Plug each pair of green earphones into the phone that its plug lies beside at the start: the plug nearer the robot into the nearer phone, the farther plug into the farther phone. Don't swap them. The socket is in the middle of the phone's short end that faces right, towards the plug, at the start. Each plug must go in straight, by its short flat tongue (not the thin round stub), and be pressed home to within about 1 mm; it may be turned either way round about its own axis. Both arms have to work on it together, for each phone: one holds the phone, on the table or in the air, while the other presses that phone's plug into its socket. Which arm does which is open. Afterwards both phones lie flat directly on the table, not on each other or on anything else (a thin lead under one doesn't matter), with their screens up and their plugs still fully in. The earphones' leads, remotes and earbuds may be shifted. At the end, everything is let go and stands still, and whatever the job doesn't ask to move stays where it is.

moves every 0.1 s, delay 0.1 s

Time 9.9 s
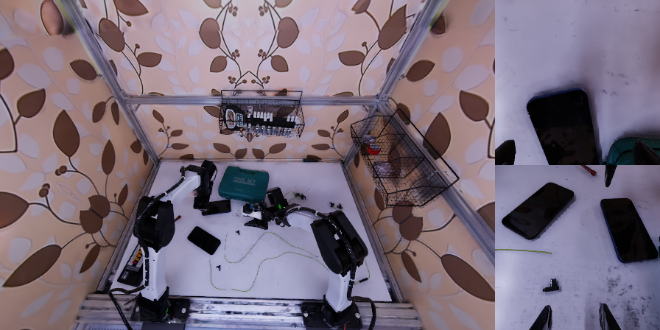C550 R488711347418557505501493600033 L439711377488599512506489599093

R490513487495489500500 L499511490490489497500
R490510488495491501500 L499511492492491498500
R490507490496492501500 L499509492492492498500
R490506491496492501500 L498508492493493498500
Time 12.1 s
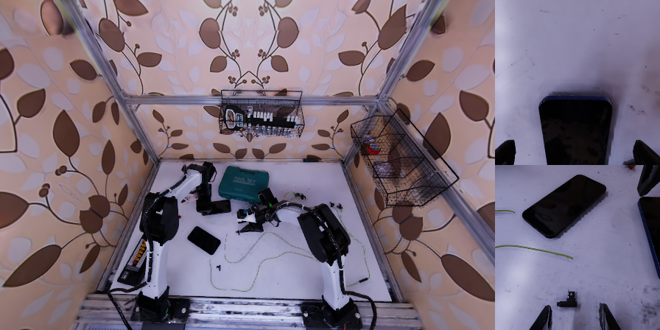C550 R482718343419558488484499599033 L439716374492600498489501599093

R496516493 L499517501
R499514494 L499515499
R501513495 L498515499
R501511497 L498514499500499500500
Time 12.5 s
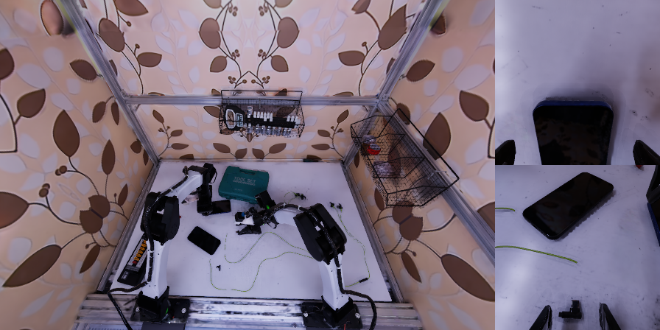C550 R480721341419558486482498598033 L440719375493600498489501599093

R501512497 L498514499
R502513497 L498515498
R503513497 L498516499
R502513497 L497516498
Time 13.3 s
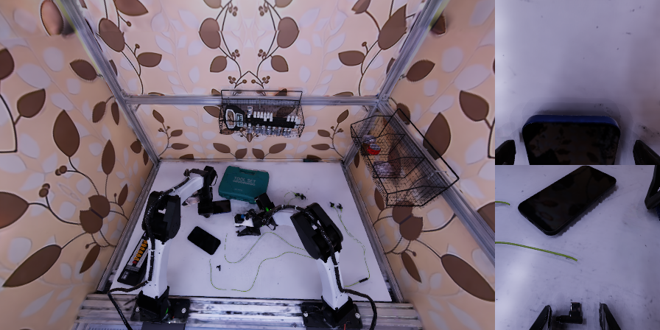C550 R479725341419557487482498598033 L439724375493600498488501599093

R503506497 L498505498
R504506497 L498506498
R503505498 L498504498
R502503499 L498503499
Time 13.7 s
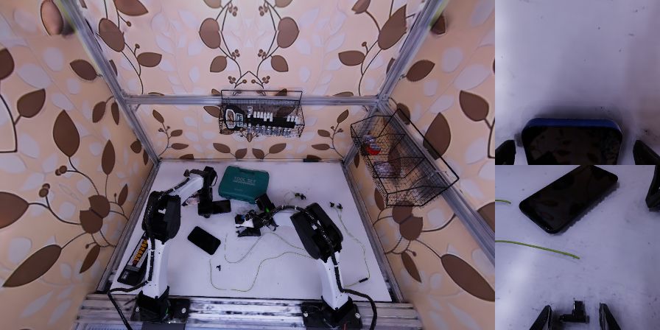C550 R480725341419557486483499598033 L439725374493600498488501599093

hold
hold
hold
hold
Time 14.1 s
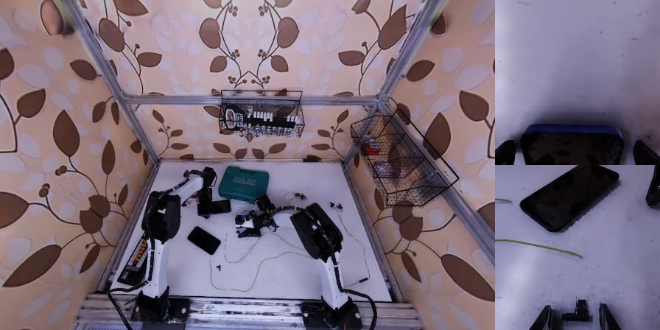C550 R480726340419557487483500599033 L439726374493600498488501599093

hold
R501500501500500499490 L500500499500500500486
R500500501500500499490 L500500499500500500486
R500500501500500500487 L500500500501500500481
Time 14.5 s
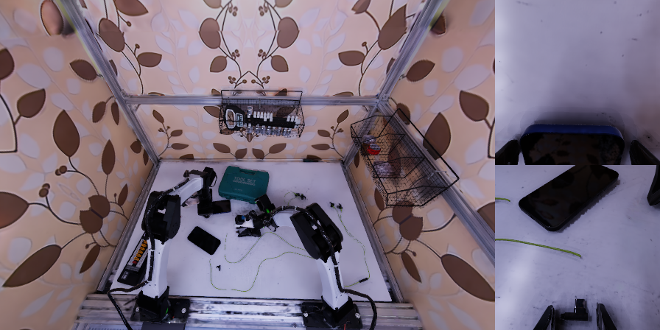C550 R480726341419558487484499599027 L439726374493600498488501599083

R500499501500500500492 L500499499500500501488
R500499501500500500490 L500499498500500501460
R500500501500500500492 L500499497499500501460
R500500501500500500493 L500499497499500501460
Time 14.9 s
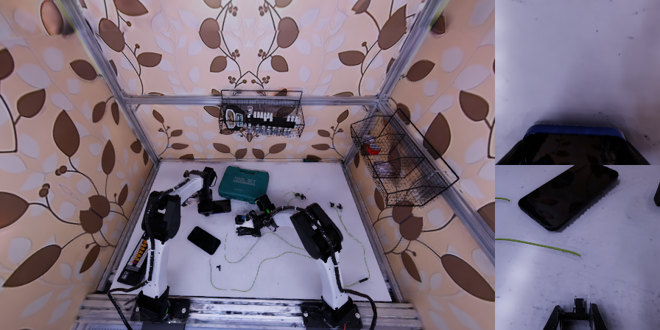C550 R480726341420558487484499599018 L439726375493600499488500599071

R500500501500500500493 L500499497499500501460
L500499497
L500499498
L499499498
L499499498
L498499498
L499499498
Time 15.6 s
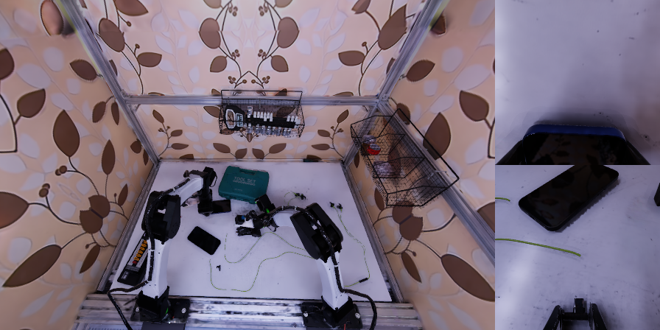C550 R480726340420558487484500599017 L439726375493600499488500599071

L499499498
L499499498
L498499499
L498499499
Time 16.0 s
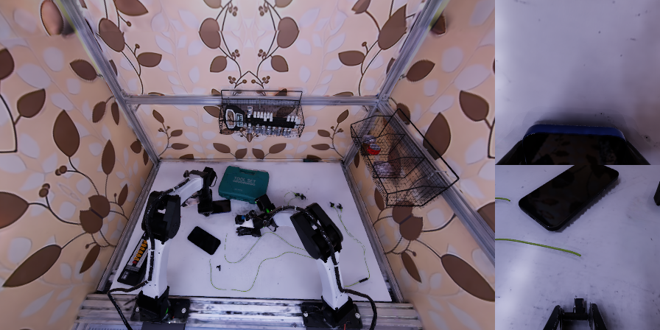C550 R480726340420558487484500599017 L439726375493600499487500599071

R499489503500501500484 L499499499500505500490
R498477505500502501490 L500499500500511500490
R495478518501510502490 L501498501501515500490
R492480529501517504490 L501498502501518499490
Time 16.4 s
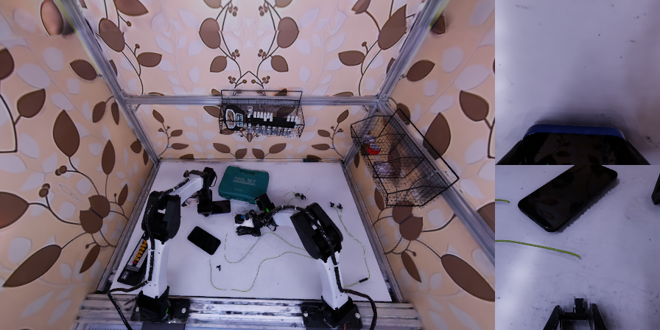C550 R480726341420558487485501599017 L438726374492600498490501600071

R489480540502522507490 L502498502501520499490
R489482543503524508490 L503497503501520498490
R492486534503519507490 L504497503502516498490
R494492530502518506490 L505498503502514497490
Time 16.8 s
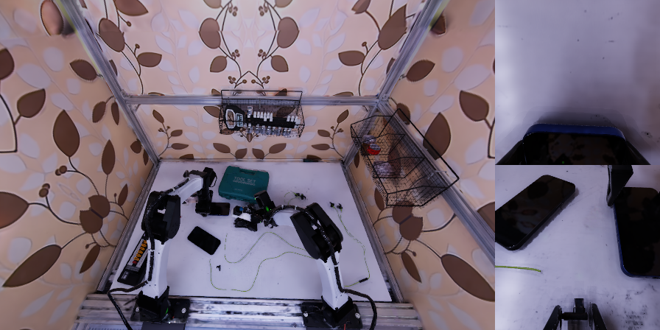C550 R477722351417555502502500600017 L438726374490599499505502600071

R496496526501516505490 L506498503502511496490
R497499524500515504490 L506498504502510496490
R497499521500514503490 L507498504502509496490
R498497516501510503490 L507498504502508496490
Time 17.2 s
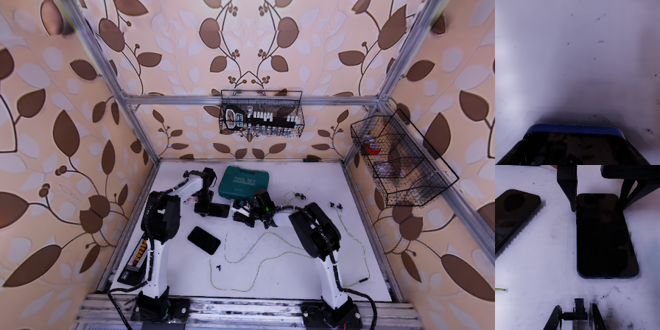C550 R475722358416552514517500599017 L437726374489599499513502599071

R496497512502508503490 L507498504503507496490
R495499510502506503490 L507499504503507496490
R494501509502505503490 L507499504503507496490
R494501507502504502490 L508499505502507496490
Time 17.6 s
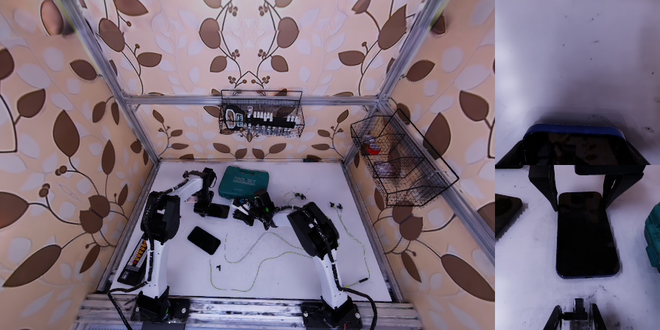C550 R475723361417552520524501597017 L437726374489599500517502599071

R492499505503503502490 L507500505502507497490
R491497504504502503490 L507500505502507497490
R491494504504501503490 L507500505503506497490
R493493504504501503490 L507500505503504497490
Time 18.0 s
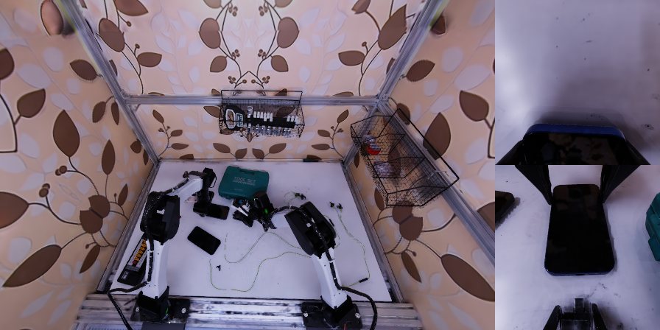C550 R475726362418552521527503596018 L437726374489599500522502597071

R494492504504501503490 L507500505503503497490
R495491504504501503490 L507500505502502497490
R495492503504500502490 L507500505502502497490
R495493503503500502490 L507500505502501497490
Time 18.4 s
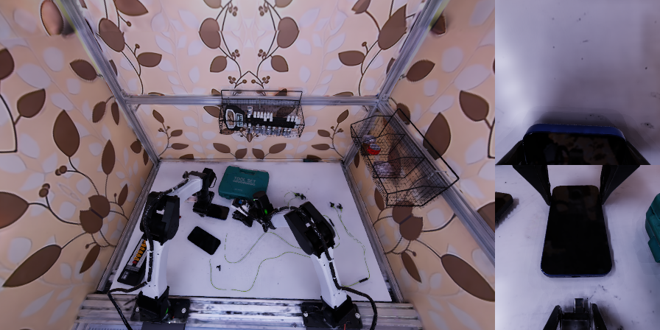C550 R474726362417552522527502596018 L437726374489599501524502597071

R496494502503500502490 L506500505502501497490
R497494502 L505500504
R498496502 L504500504
R499498501 L502500503
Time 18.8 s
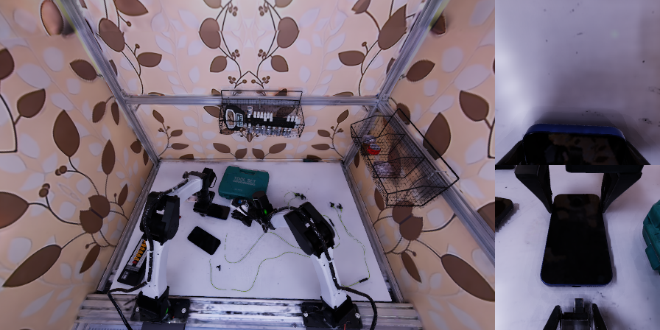C550 R473724363417550523527500596018 L438726374492600501525501597071

L501500502
hold
L497499501
L497499501
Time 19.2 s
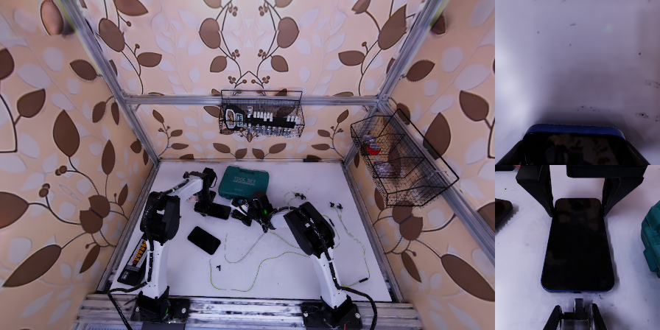C550 R473724363416549524527499596018 L440726375493600502526500597071

L498499501
L498499501
hold
R500502500500501498490
R499505500500501497490
R499505501
R499505501
R500506500
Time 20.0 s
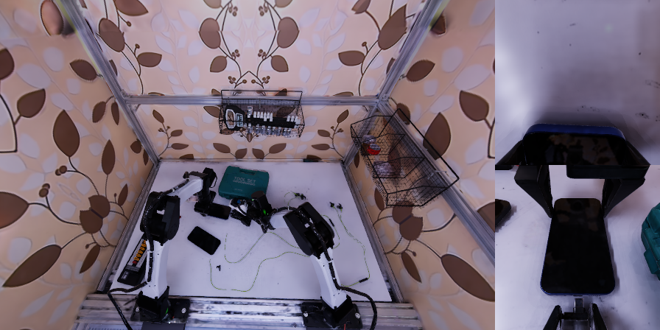C550 R472724363417550525528498596018 L440726375493600502526500597071

R501507499
R501508498
R501507498
R502507499
R502507499
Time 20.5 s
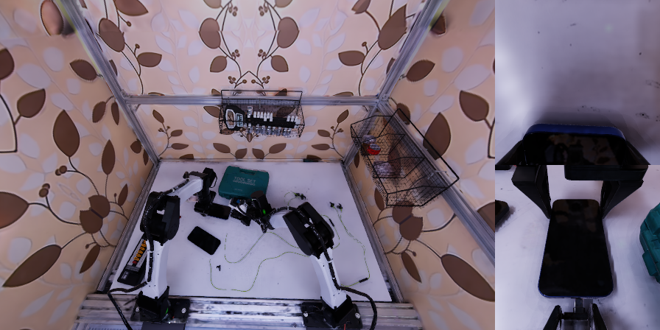C550 R472724363417550525528498596018 L439726375493600502526500597071

R502506499
R501504499
hold
hold
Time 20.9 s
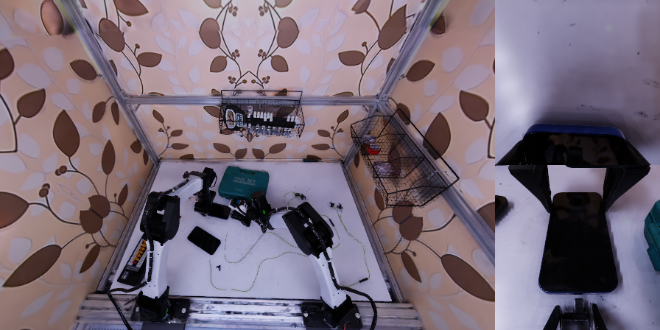C550 R472726363418552524528499596018 L440726375493600502526500597071

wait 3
R499498500
R498498500
R497499500
R498499500
R498500499
hold
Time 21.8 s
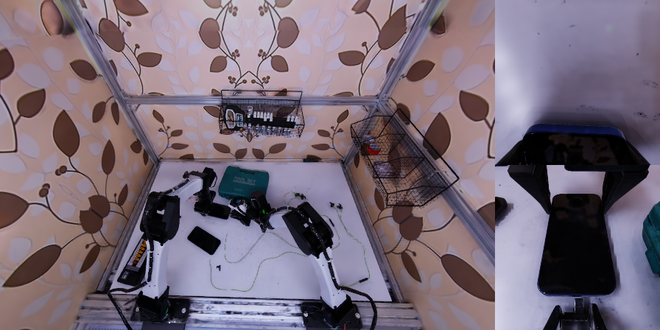C550 R472725363418552525528499596018 L439726375493600502526500597071

hold
L502501499
L504501499
L505501499
L507501499
L506501499
L505501498
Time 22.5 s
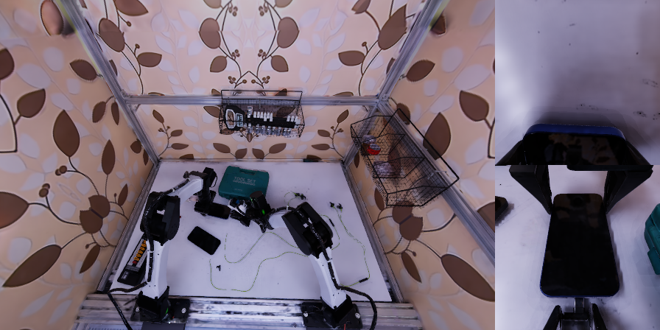C550 R472725363418552525528499596018 L440725375492600502525500597071

L505501498
L505501498
L505502498
L505502498
L505501498
L505501499
L505501499
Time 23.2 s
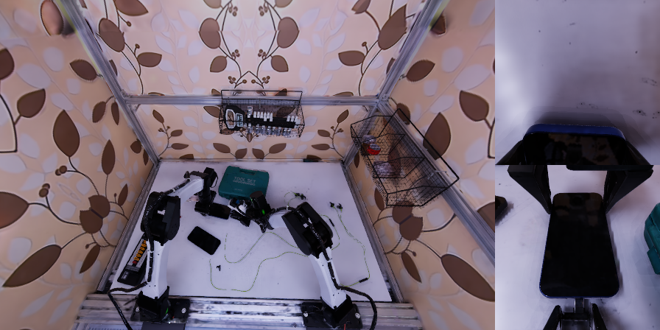C550 R472725363418552525528499596018 L440725375491600503525500597071

L504501499
L503501499
L503501500
L503501500
L503501500
L503500500
R500498500 L503500500
R500498500 L502500500
R500498500 L502500500
R500498500 L502500500
L502500500
L502500500
L502500500
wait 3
R498496501502499501490 L504500499
R496493502503499502490 L507501499500500498490
R492487502504498503490 L512501498499501496490
R488481502506497505490 L516501497499501494490
R482475502507496505490 L521501495499502493490
R478470501508495505490 L525500495498503492490
R475467501509494506490 L527500494498503491490
R474466501509494506490 L528500494498503490490
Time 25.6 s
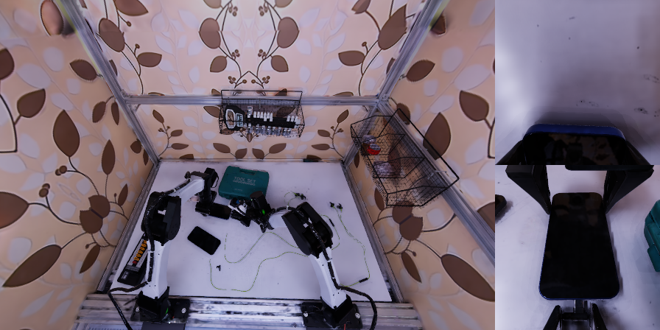C550 R472726363418552524528499596018 L440726375491600503525500597071

R471463501510493506490 L530500493498503489490
R471462501511493506490 L529500494498503490490
R469460501511493506490 L530499493498503489490
R468458501512493507490 L532499493498503488490
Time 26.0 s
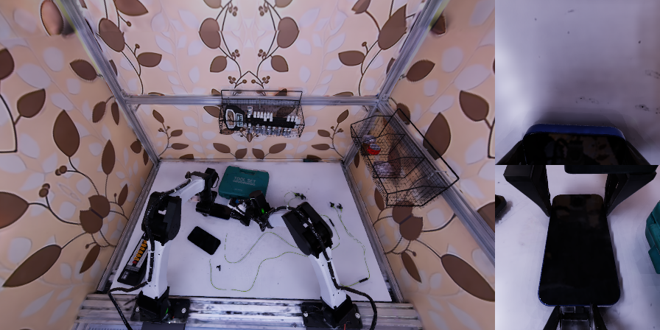C550 R472726363419554523528500596018 L441726375492600502526500597071

R466455501513493508490 L534499492497504488490
R464453501514492508490 L536499491497504487490
R464453501514492508490 L536499492497504487490
R464453501514493509490 L536499492497504487490
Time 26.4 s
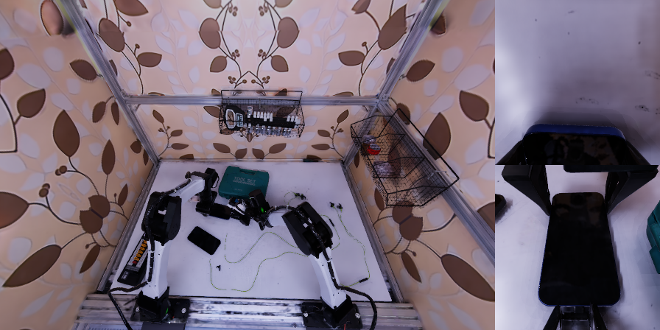C550 R472726363420555522528501596018 L441726375492600502525500597071

R465453500515493509490 L536499491497504487490
R465453500515493510490 L536499491497504487490
R465453501515493510490 L536499491497504487490
R465453500515493510490 L536499491497504487490
R465453500515493510490 L536499491497504487490
R465453500515493510490 L536499491497504487490
R465453500515493510490 L537499491497504487490
R473466500511495506490 L526499494498503490490
R481479500508497503490 L516500497499502493490
R483482500507497502490 L514500497499502494490
R488488500505498500490 L507500498499501497490
R494494501503500498490 L499500499500500499490
R495496501502500497517 L498498500500500500522
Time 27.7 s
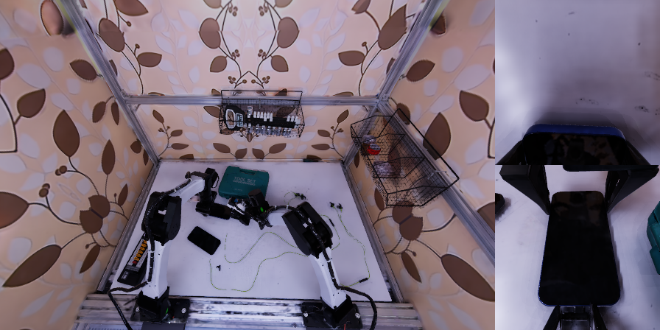C550 R471726364420556522528501596018 L441726375492600503525500597071

R496497501502500497517 L497497500500499501522
R503486499502500497514 L497482500500500501520
R513476499502501497500 L489467501501499504500
R512471487501499497500 L481465492501500506500
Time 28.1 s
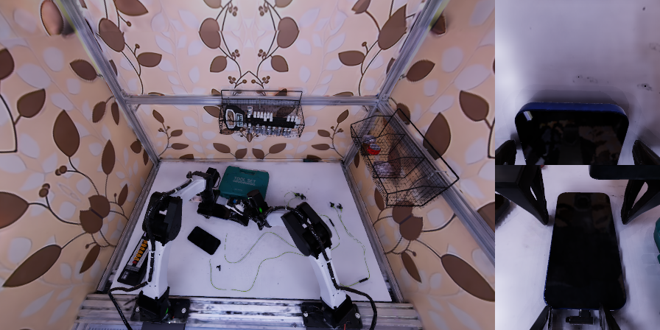C550 R470725362420556521526501597033 L445724375498600502527499596092

R507468473502497498500 L475468480500502507500
R502473464501495498500 L472472470500504507500
R501485470500496497500 L473478475500504508500
R498491466499495497500 L473483476500505508500
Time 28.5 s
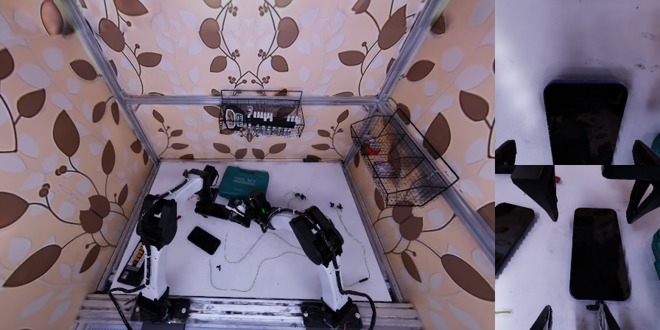C550 R471716355419555520523499597033 L445717370499600502529499596092

R499493463499495497500 L473487476501506508500
R500492457500494497500 L471488469500507508500
R499489468501495498500 L474486478502505507500
R498488469502496498500 L475485481504505507500
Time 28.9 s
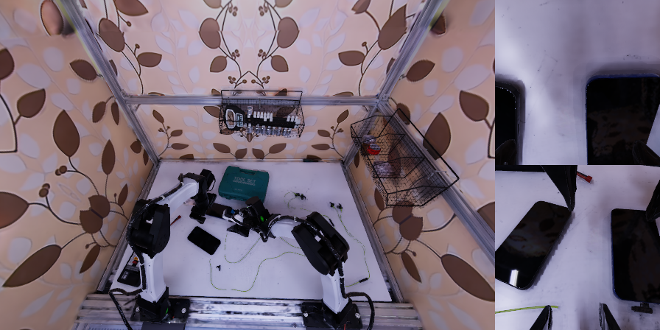C550 R469715343419557513516500599033 L442715362498600499535501594092

R499489468501496498500 L474488479504506507500
R499491460501495498500 L473491472502507507500
R499491470501497498500 L475492480503505507500
R499494471502497499500 L475495482503505507500
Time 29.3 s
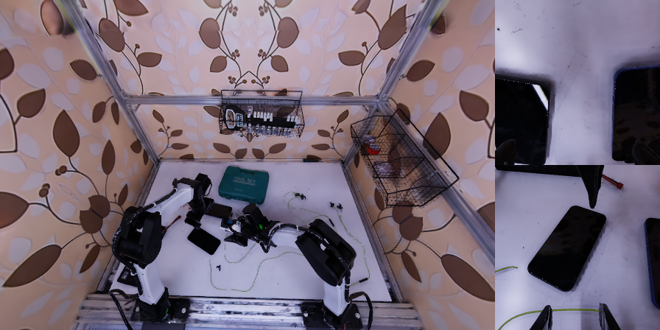C550 R466713331418557506508500600033 L440712354499600500540501591092

R499497471502498499500 L475499480503506507500
R499501464501497498500 L473502473503507507500
R498499473502498499500 L475499481503505507500
R497499476502498499500 L477502486504505507500
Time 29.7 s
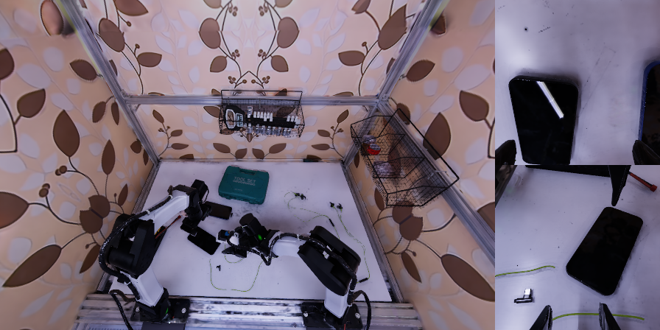C550 R465714318418557500501501600033 L437713346499600499546501589092

R498501479503499500500 L478505491504504507500
R499504477502499499500 L477510487503503507500
R499503478 L478507489503503507500
R499504488503501500500 L479506494504502507500
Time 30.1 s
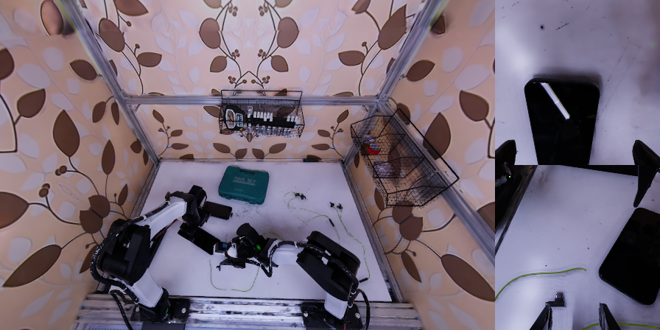C550 R463716309419558495495501600033 L436716342499600500550501586092

R500505496503502500500 L480505498504501507500
R500506500503502500500 L481506499504500507500
R500508500502502499500 L481505499504500507500
R501512499501502498500 L480505498503500507500
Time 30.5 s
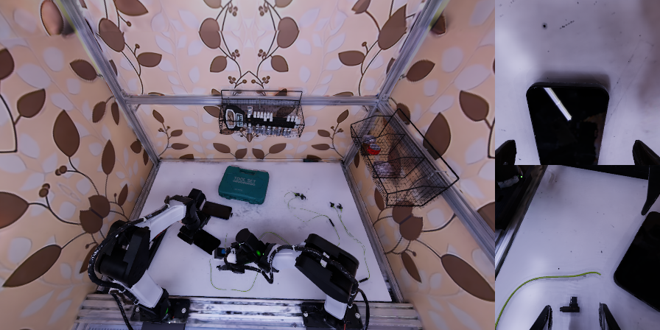C550 R462716305417556495494499600033 L435718340500600501552499585092

R503516498500502497500 L480504498503500507500
R504518498500502497500 L480504498503500508500
R504517498501503497500 L481504498503500508500
R503514499501503497500 L480503498502499508500
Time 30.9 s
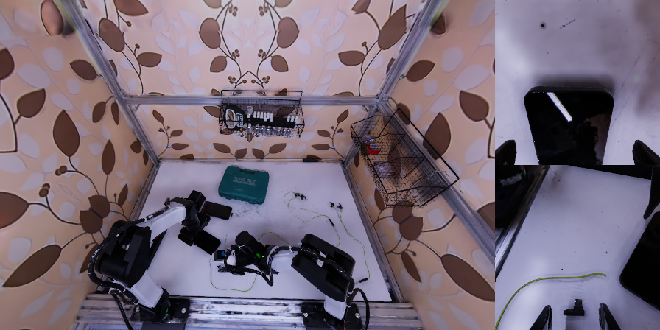C550 R461719304417555494493499600033 L435720340500600501553499585092

R503510501501503497500 L480501499502499508500
R503508504501503497500 L480500499502499508500
R504508504500503496500 L480500498502499508500
R504509504500503496500 L480500498502499508500
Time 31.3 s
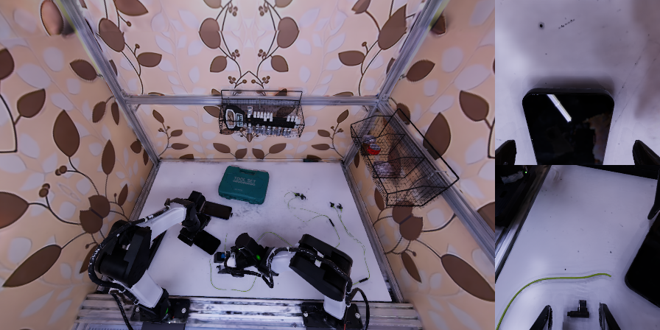C550 R461719303417555494492499600033 L435720340500600502553498585092

R504509504500503496500 L480500498502499508500
R504509503500502496500 L482499499502499508500
R504507502500502497500 L485497502502499506500
R503505501 L488497502502499505500
